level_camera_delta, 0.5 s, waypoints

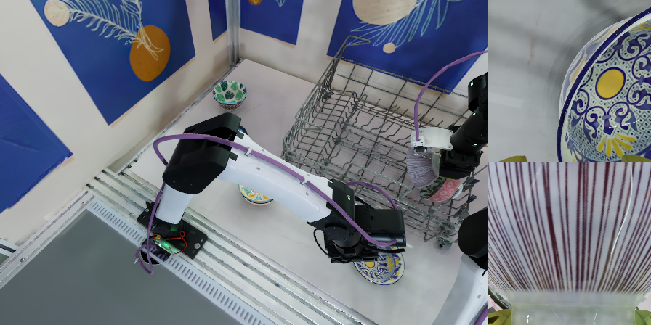R 492 540 374, 16 98 10, 34 -15 93, 47. L 253 631 178, 42 91 -3, 91 -42 -6, 38. Camera 707, -1 82 58, 100 1 0

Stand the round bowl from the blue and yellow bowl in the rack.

R506520503497508502454 L504519501502498501499
